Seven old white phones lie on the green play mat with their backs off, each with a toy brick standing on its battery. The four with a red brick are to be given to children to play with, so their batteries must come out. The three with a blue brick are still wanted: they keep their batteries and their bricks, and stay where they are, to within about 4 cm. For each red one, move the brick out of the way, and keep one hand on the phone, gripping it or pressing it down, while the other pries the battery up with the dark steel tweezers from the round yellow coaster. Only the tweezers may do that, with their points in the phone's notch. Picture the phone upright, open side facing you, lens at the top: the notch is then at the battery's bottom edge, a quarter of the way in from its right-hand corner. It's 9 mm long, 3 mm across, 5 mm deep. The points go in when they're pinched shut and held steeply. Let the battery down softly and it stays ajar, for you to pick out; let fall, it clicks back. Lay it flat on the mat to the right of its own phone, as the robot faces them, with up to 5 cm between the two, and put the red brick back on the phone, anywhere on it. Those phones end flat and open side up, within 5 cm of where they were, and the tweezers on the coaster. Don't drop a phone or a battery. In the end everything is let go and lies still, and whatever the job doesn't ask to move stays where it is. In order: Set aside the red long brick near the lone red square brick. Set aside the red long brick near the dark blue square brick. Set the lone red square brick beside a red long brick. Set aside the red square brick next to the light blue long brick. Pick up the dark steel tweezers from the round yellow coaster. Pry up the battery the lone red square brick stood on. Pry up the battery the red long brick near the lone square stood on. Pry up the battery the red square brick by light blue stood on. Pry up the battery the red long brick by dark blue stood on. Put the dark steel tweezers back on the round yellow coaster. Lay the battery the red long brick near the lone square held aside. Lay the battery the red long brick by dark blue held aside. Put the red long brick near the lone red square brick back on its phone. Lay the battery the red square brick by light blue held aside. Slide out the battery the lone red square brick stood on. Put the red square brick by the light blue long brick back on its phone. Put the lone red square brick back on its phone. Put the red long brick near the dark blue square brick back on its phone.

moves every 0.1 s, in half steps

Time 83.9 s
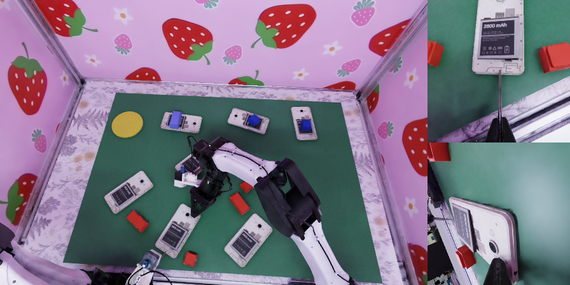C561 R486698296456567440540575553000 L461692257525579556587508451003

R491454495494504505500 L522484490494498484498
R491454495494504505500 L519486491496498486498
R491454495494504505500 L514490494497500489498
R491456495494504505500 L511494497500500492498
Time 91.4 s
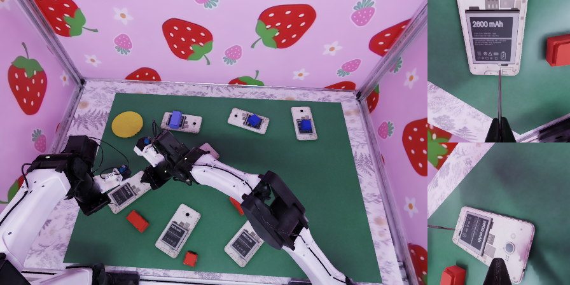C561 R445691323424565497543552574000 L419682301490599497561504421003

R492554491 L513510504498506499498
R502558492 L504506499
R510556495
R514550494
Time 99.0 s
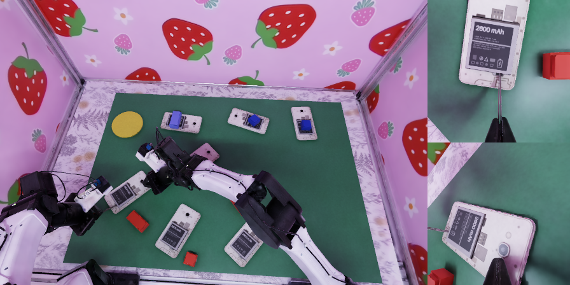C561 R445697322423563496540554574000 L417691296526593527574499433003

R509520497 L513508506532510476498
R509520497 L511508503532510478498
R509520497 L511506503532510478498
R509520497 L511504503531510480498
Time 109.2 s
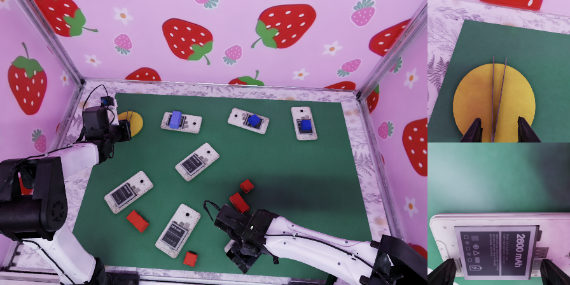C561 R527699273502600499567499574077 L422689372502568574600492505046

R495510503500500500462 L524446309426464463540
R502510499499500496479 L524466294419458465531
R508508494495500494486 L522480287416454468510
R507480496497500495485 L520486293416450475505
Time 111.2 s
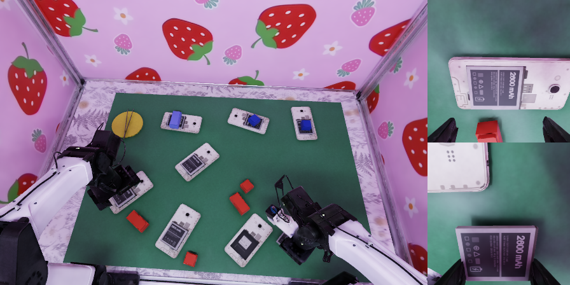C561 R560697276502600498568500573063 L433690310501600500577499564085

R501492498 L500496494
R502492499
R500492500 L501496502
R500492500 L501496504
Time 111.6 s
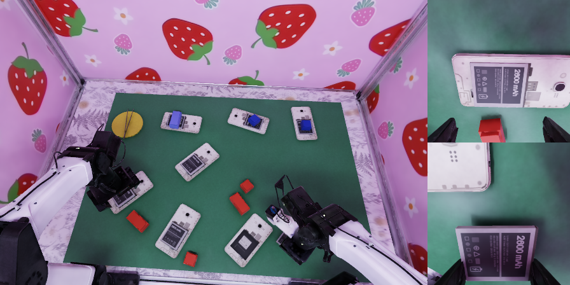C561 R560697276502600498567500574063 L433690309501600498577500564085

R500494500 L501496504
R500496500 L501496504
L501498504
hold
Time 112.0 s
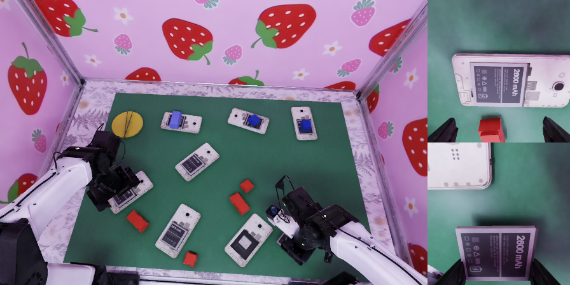C561 R560696276502600498567500574063 L433690309501600499577500564085

hold
hold
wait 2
R499510504502502501490 L491516516504502499500
R498520508504502501490 L483534530508502500500
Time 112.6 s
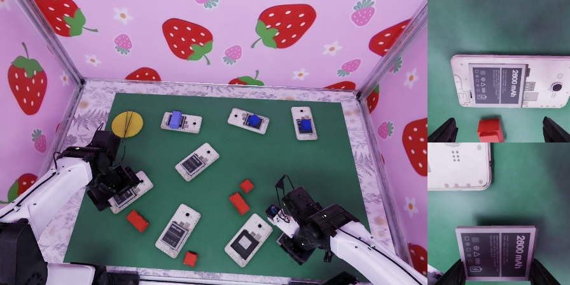C561 R560696276502600499567500574063 L432690310501600501577498564085

R498524506 L482546524
R500528500 L485556508500502500500
R502528492496500499490 L492550498
R505526491 L494542498496504501500
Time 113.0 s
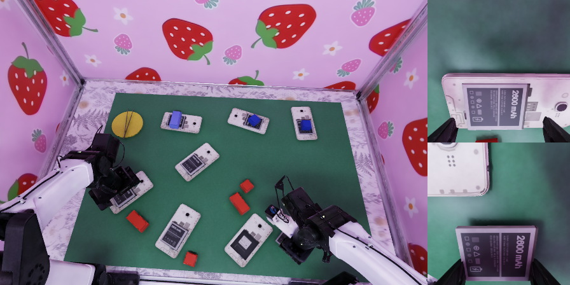C561 R560698276501600500567499574063 L431696312502600503577497564085

R505524491496500499514 L499534496
R504520493496500499506 L503532490494502500500
R507516483493500496517 L502526488492502500500
R511514476489500495510 L498522491494500500500
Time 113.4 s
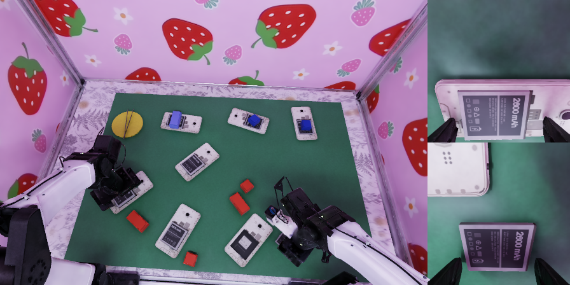C561 R560699276502600499567499574077 L431698312502600502577497564085

R512482472489502495507 L498518491494500500500
R514450475489502495500 L498516491
R496420493495508496500 L499516489494500500500
R480406511502514501500 L499516489494500500500
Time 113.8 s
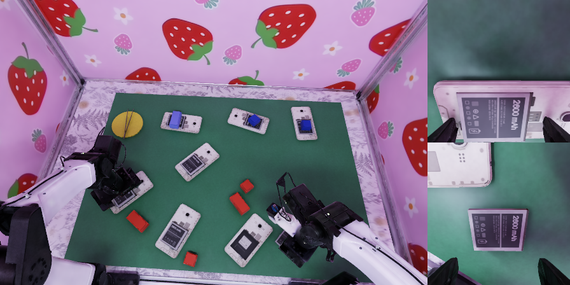C561 R560693276502600498567500574081 L431698312502600502577497564085

R440424538500520500475 L498514491494500500500
R407446558496524499475 L500510494
R381472577493526496486 L500510494496500501462
R370488586493530496500 L500512494496500501462
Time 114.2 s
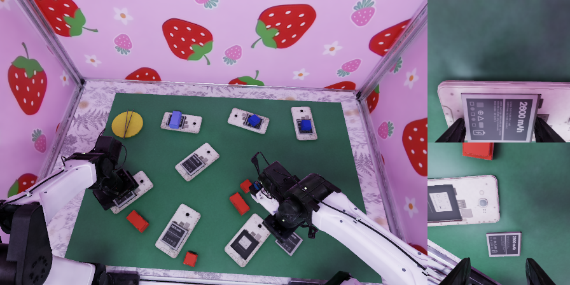C561 R544680288502600499572499569056 L431699311500600500577499564066

R372500587498530499500 L503510490494500498479
R371508589500528500500 L503510484492500498486
R394530575501522502500 L502482486494500498486
R413544561503516503500 L502452488496500499486
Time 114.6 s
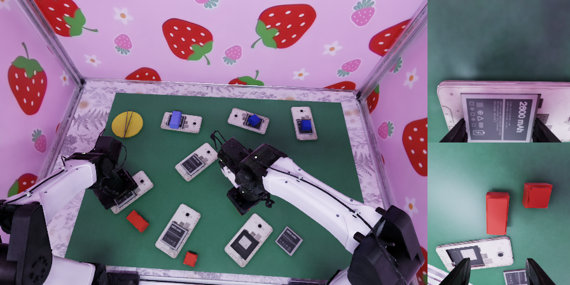C561 R525680302501600500578499562056 L431699311500600500577499564063

R460554528500510500500 L513438498499494498490
R492556506497506497500 L526428510505488497490
R501542498 L573446514507488498490
R504534495 L612468509502488499490
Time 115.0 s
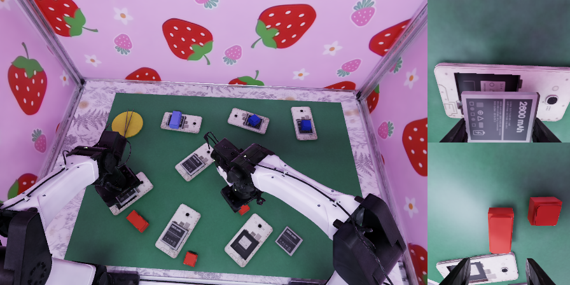C561 R521685305501600499580499560056 L434694311500600499576500566063

R501526498 L645482504501492498490
R501524498 L652488508499490498490
R501524496 L638490512502490499490
R503522497 L623488516505492497490
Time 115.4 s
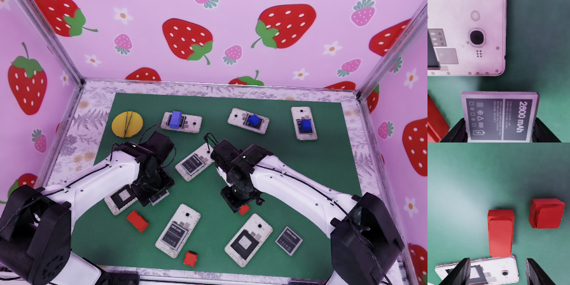C561 R521687305502600499580499560056 L459694311500600498578501562063

R503514497 L574500512505492497490
R501506498 L534512510503494497490
L510508509
L502502509
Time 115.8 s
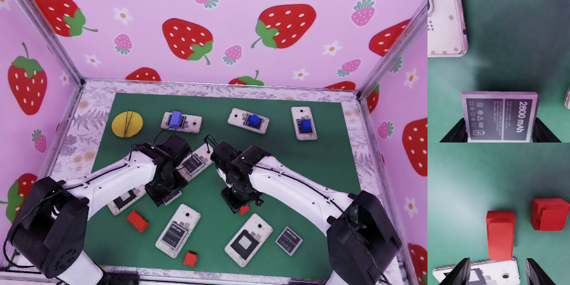C561 R521689305502600498581499559056 L468696312500600499578500562063

L501496504
L499494502
L499494502
L498494501
L498494501
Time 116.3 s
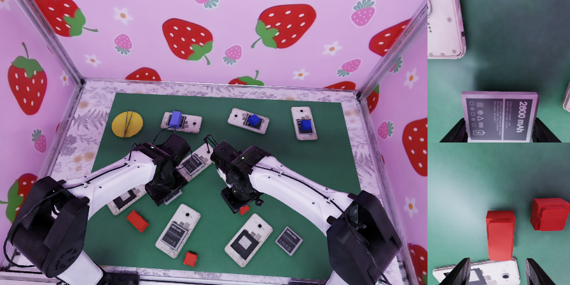C561 R522689305502600498581499559056 L468696313501600499578500563063

L500494500
L500496500
L502496499
L500496500
L500496500
L500496500
R499522510501502502500 L502506501
R498546520505502506500 L503516503
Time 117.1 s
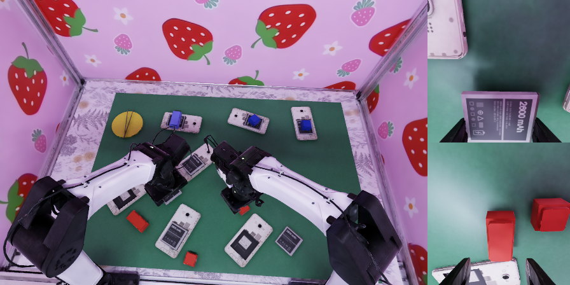C561 R522690305502600499581499559056 L468696312501600499577500564063

R499560516503502503500 L501520502
R500564513 L502524501
R498548508500500500500 L501526498
R498532506 L499526498
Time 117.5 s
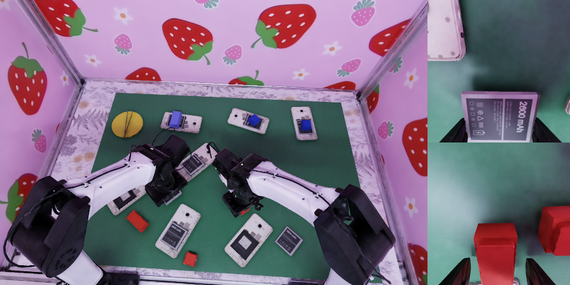C561 R523698304503600498581499558056 L468698312502600500577499564063

R496518507502500501460 L501524498499502502514
R498512506500498500460 L500520500498502501506
R502508501498500499472 L495516494494502505517
R507508496497500497480 L491516487492502506510
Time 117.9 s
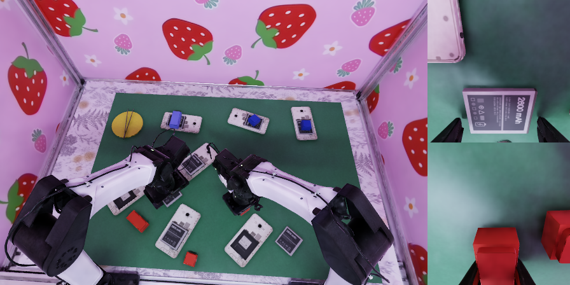C561 R523699304502600497581500558031 L468699312501600499577500564078

R504470501500498500480 L491472487494504505507
R501434504504496501480 L491432487495506503500
R509430478503486503490 L500402492502526501500
R517432451505474504490 L513384500510546495500
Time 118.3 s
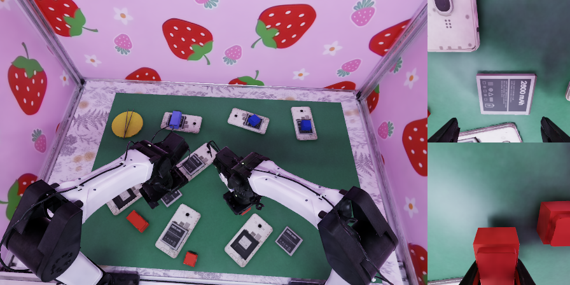C561 R523694303502600498581500559031 L467690311501600498580501561081

R531454419507466506490 L511412478509586497500
R539478399507460504490 L507446456508618500500
R532500414505466504490 L507466442508638502505
R520508441507472506490 L508472440510644503505
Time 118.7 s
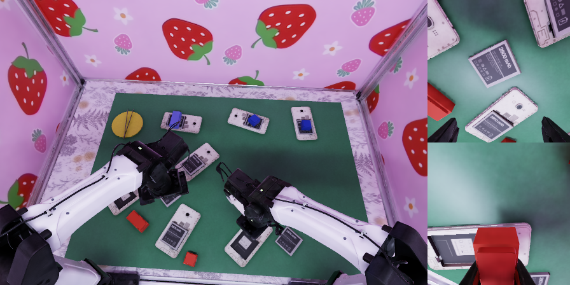C561 R531692287502600498571500571031 L469680305504600503599496514084

R503520478507484506490 L510472445512646502500
R496532493503490503490 L513472450516648503500
R492528500503494503490 L515474450516648501500
R492526500502494501490 L519476451518648501500
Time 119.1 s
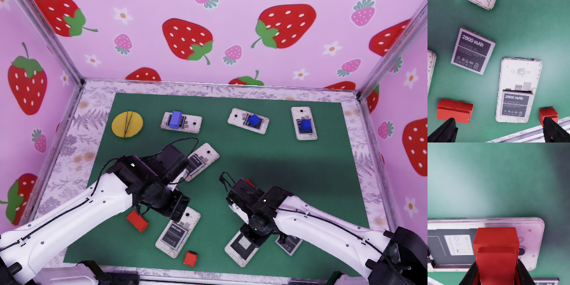C561 R533696284502600498568500573031 L470675297508600506585497447086

R494518500502494501514 L518480453520648502500
R493510502502494501506 L519482451522648503500
R499504498499496498520 L519484451524646503500
R507502490495496494512 L520484454525644501500
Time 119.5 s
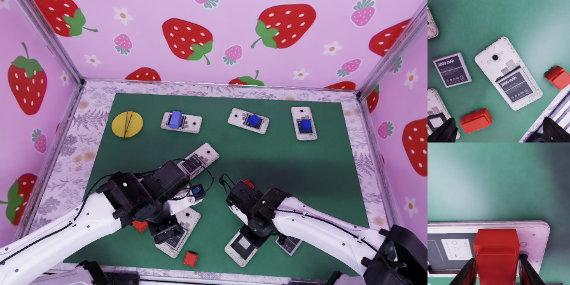C561 R533698284503600498568500573043 L472672290512599508539503408086

R507464490497496495508 L524486461529638502500
R504426493 L524486470533632502500
R482406524502496501500 L523490473529612500500
R460402555505498504500 L521492477525594499500
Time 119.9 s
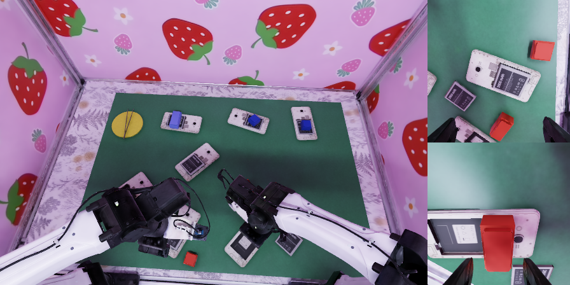C561 R531689285503600498568500573051 L474670283517598511472516405086

R433422591507502504534 L521494485520566498500
R414446612505504504534 L520496489514548496500
R405470628504508501518 L514526496502528509500
R400478633505510504500 L511556499490518520500
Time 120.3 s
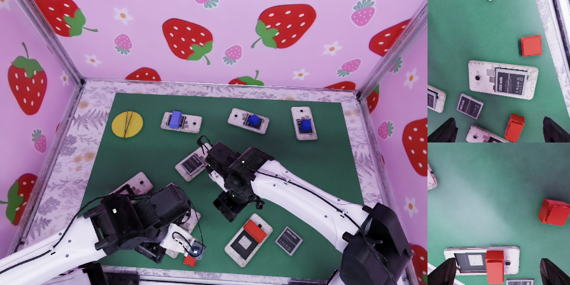C561 R515680304498600502570500571085 L475671281517598510452517414086

R400490633507510504500 L514590502483512528500
R403500629506510502500 L517608505482508532500
R410512619508508502500 L511592503487504521500
R418520611508508502500 L504572501495502511500
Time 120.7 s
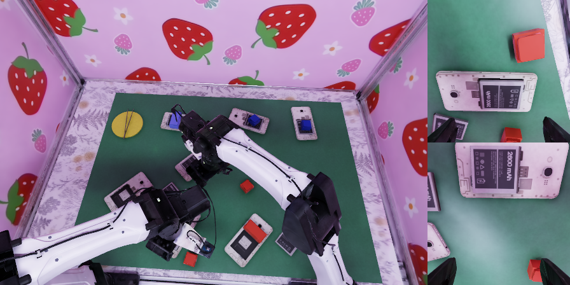C561 R497681327494600507573500568085 L475686281499600499449499414086

R438528588507506504500 L504540501
R450534575509506505500 L508520502
R473540536504502501500 L513510506
R480542511500500500500 L510510503
